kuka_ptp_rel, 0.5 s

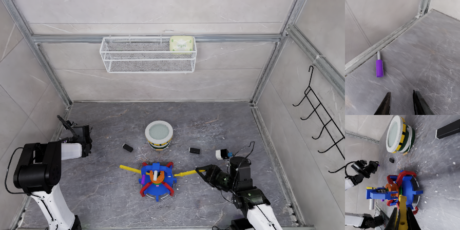R joints 10 40 20 -15 -37 49, 218 -168 142, 55 69 -47, -3 -54 -84, 11. L joints 4 110 52 17 -32 -24, 446 431 43, 59 58 -56, 69 -72 -2, 29. Camera -120 -51 885, 65 -1 -76, -2 -100 0

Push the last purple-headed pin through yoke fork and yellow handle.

R: GRIP(0.0)
L: PTP_REL {A1 1.37, A2 0.86, A3 -0.58, A4 2.16, A5 -2.64, A6 -2.76}
